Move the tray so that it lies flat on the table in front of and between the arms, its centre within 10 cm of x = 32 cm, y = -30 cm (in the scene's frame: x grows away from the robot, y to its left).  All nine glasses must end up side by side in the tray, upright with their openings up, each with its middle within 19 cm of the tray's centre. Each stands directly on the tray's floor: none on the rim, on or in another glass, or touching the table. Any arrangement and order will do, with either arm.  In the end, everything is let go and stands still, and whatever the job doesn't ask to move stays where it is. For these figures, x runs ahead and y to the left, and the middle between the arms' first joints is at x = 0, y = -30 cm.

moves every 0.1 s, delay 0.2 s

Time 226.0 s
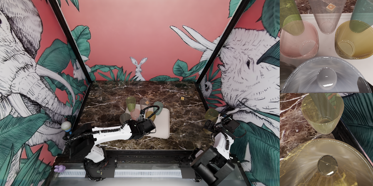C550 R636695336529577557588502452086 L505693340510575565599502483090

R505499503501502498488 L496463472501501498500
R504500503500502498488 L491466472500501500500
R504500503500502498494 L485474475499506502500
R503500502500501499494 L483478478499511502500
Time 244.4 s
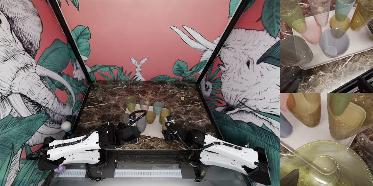C550 R549690326477579557592498539080 L490670321529575559589501455090

R478495516506499505500
R480496517506498504500
R480501517504497502500
R485501514503497501500
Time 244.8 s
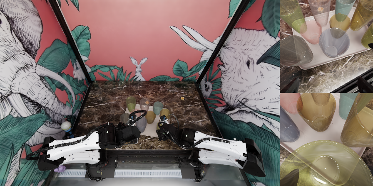C550 R541692329475578558591499541080 L490670321529575559589501455090

R489500512503497502500
R491499510503498503500
R493502509503498502500
R495505507
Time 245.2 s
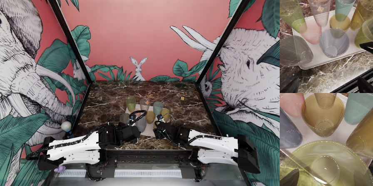C550 R536695332473577558590499543080 L490670321529575559589501455090

R498507506
R499509506
R501511505
R503510503
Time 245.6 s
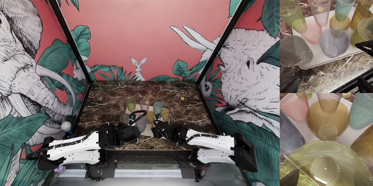C550 R533695334471575559590501543080 L490670321529575559589501455090

R505508501
R506506501
R507506501500499497500
R507506500500499497500
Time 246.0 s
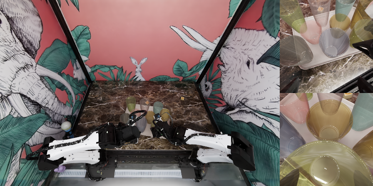C550 R532696335470575559590502543080 L490670321529575559589501455090

R506505499500499497500
R503503499
hold
hold
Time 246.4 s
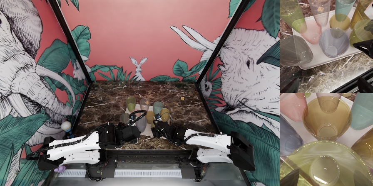C550 R533698335471575559590500544080 L490670321529575559589501455090

hold
R504507500500499500500
R506515499
R506520499
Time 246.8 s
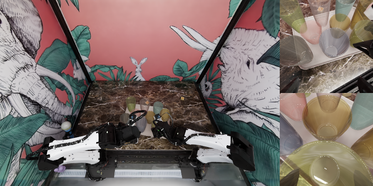C550 R534698335471576559590499545080 L490670321529575559589501455090

R501519499501498502500
R496511502501498503500
R494507503501499503500
R493501503501499503514
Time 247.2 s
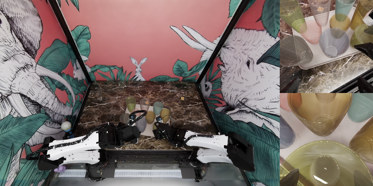C550 R537705334472577558589498545080 L490670321529575559589501455090

R496501501500499501511
R497500500500500501508
hold
R504491491
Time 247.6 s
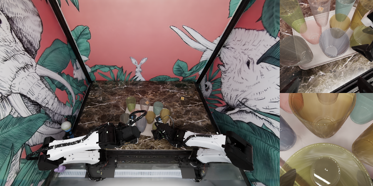C550 R536705335470575559589499546089 L490670321529575559589501455090

R508480482
R514467473
R518459468
R520454472499503497500
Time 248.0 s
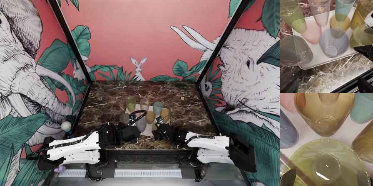C550 R536703332468575558588500548090 L490670321529575559589501455090

R523452476499504496500
R522458482499505494500
R522465486499506494500
R519481492499506493500
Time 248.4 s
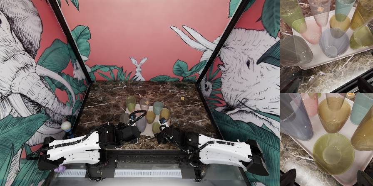C550 R538687323463573558586504550090 L490670321529575559589501455090

R517491497500505494500
R514496500501504496500
R510496501501503497500
R507494501501503499500
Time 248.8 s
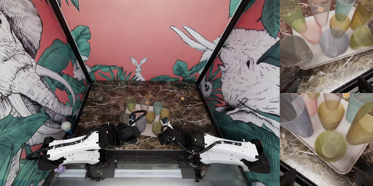C550 R541681320468575557588501548090 L490670321529575559589501455090

R506494501502503499500
R504493501502503500500
R502493501
R501495501
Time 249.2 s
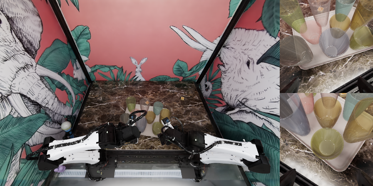C550 R543681320470576558588499547090 L490670321529575559589501455090

R500498501
hold
hold
hold
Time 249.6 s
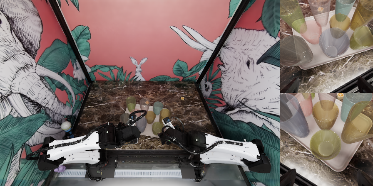C550 R543680320471575559589499545090 L490670321529575559589501455090

hold
hold
hold
hold
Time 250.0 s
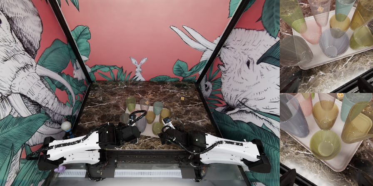C550 R543680320471575559589499545090 L490670321529575559589501455090

hold
hold
hold
hold
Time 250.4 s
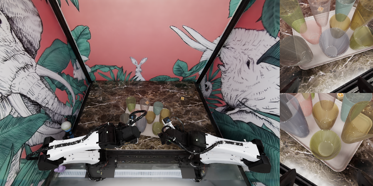C550 R543680320471575559589499545090 L490670321529575559589500455090

hold
hold
hold
hold
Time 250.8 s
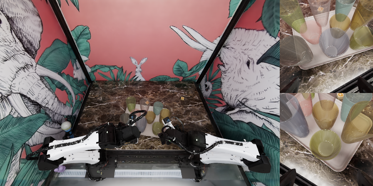C550 R543680320471575559589499545090 L490670321529575559589500455090

done
